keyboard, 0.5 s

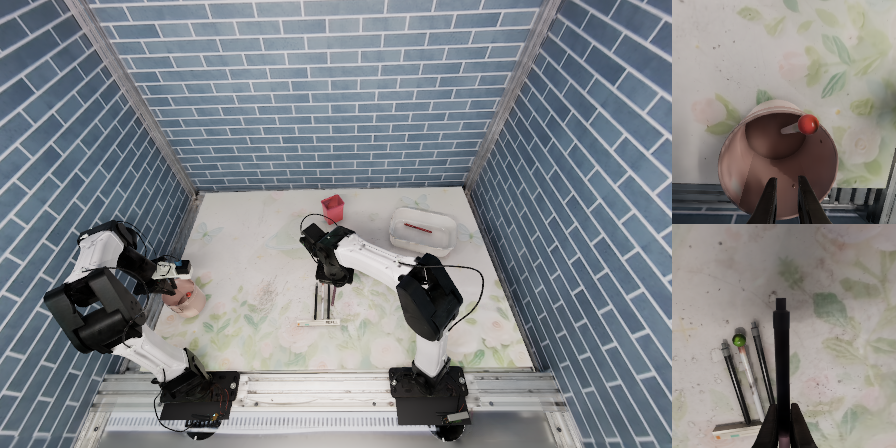R -24 789 402, 0 99 14, 99 2 -15, 8. L -506 765 367, 27 96 -6, 11 -9 -99, 18. Camera 882, -2 79 62, 100 3 0

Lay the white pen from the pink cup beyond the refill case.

R> a2 f40 s2 k1 q4 x5
